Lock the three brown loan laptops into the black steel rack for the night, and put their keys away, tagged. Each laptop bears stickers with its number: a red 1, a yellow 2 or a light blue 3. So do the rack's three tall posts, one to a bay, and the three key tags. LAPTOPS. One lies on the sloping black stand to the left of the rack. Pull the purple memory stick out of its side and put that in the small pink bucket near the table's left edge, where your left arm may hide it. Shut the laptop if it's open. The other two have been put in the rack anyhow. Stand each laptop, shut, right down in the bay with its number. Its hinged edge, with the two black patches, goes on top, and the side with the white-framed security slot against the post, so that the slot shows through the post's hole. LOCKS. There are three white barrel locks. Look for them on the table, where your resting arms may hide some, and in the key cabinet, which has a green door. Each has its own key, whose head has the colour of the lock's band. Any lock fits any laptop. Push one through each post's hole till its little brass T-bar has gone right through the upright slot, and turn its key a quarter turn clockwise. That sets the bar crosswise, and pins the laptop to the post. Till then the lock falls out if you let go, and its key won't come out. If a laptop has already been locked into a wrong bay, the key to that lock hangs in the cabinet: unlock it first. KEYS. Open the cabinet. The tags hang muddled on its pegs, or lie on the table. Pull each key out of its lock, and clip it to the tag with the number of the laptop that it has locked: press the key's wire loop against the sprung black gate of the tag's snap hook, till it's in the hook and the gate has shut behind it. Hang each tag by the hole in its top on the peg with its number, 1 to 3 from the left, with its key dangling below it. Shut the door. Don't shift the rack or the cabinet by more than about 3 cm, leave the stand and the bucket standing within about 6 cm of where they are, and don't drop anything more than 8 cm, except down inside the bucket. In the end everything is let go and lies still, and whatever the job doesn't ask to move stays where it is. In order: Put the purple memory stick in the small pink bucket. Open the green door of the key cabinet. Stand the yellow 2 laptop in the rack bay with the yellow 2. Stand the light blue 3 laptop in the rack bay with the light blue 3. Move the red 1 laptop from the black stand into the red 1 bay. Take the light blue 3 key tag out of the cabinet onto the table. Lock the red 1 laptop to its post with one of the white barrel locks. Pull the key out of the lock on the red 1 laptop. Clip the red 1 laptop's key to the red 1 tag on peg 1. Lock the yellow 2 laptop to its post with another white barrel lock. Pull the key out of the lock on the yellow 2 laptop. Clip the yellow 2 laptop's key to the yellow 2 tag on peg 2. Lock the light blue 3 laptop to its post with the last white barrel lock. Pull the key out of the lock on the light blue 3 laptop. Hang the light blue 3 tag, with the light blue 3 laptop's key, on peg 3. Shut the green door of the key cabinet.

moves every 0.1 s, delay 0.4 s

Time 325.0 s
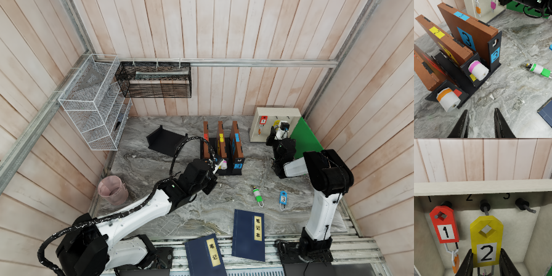C551 R592683410510501599599501490030 L511679342549561563575508434028

R507511506498503498490 L492485503497491499500
R507511506498503498490 L493485504497492498500
R507512504498503498490 L494486504498493499500
R507515503497503498490 L497487505500495499500
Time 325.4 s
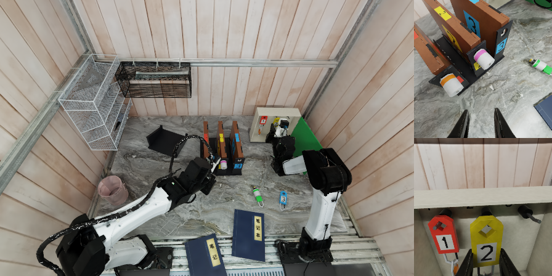C551 R592681412510499599599502490030 L508679340542567561580503440028

R507516501497503497490 L499486506502496499500
R507515501497503498490 L500486507504497499500
R506514500497502498490 L501485508504498499500
R506514500497502498490 L502484509505499499500
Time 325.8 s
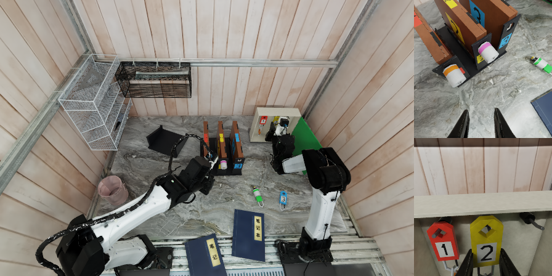C551 R591680414511498599599502490030 L507679339539571558584499445028

R505512500498502498490 L502486508505499499500
R504508500 L502492505503500499500
R504503500 L501497503
R503498500 L501497502
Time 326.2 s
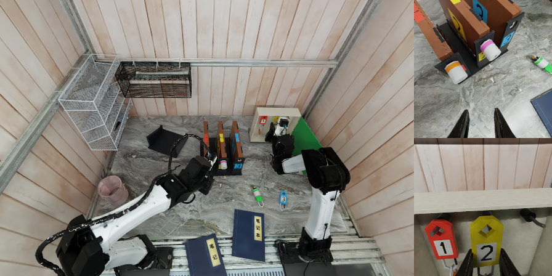C551 R591682414511499599599501489030 L506678339538571559585499447028

R502496500 L502497502
R500496500 L502497502
R499496500 L502497502
R499496500 L501498502
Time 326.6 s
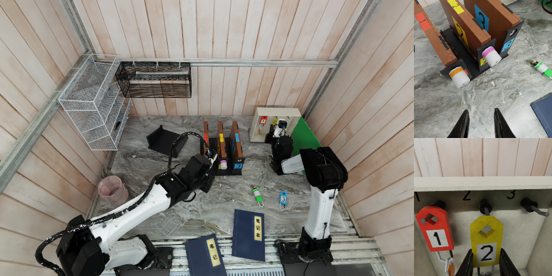C551 R592685414512501599599499488030 L506676340538570560585500447028

R499497500
R499498500
hold
hold
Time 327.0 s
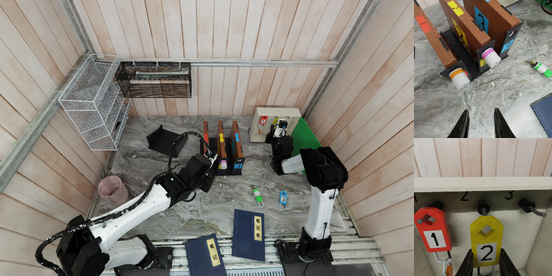C551 R593685414513501599599499487030 L507676340538570561585500447028

hold
hold
hold
hold
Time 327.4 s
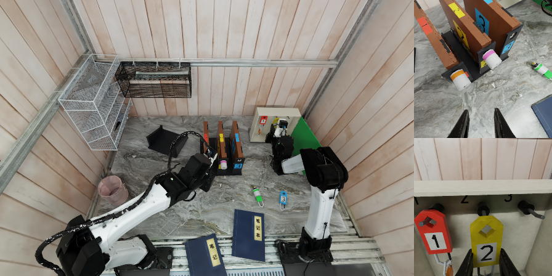C551 R593684414513500599599499487030 L507676341538569561585500447028

hold
R500500500
hold
R500499499
